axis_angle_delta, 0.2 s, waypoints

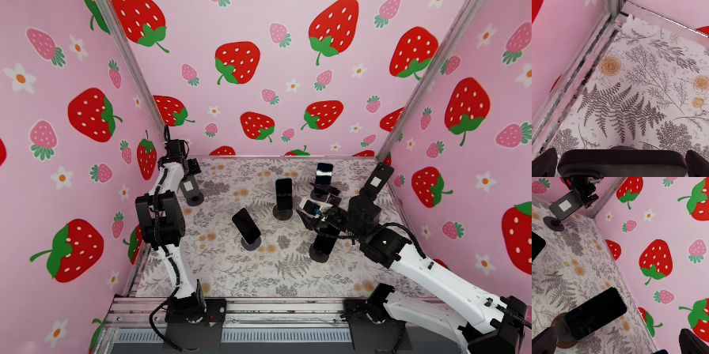R 265 -62 314, 71 66 -23, 61 -43 67, 95. L 517 442 150, 54 30 -79, 46 -89 -2, 95. Camera -114 70 888, 63 0 -77, 0 -100 0

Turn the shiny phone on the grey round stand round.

right position: 2.7 -1.6 -1.0; rotation: 0.28 0.54 -0.80 12.0; gripper: 9.6
left position: -1.7 -0.8 1.3; rotation: -0.04 1.00 -0.01 1.3; gripper: 9.6
